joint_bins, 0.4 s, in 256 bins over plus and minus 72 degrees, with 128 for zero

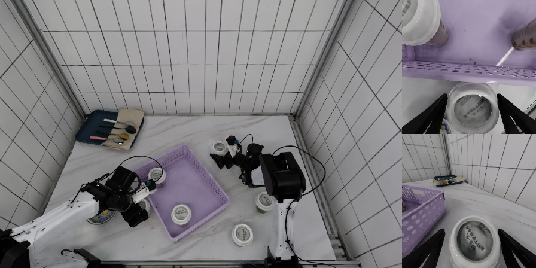R joints 5 127 53 61 -43 -9, 479 -141 64, 63 76 -17, 77 -64 -1, 91. L joints -27 71 40 -42 7 24, 210 171 61, 19 -25 -95, -79 -61 0, 87. Camera -116 -62 889, 64 0 -77, 0 -100 0

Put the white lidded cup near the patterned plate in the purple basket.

129 123 129 113 132 123 254 128 128 129 127 128 128 190
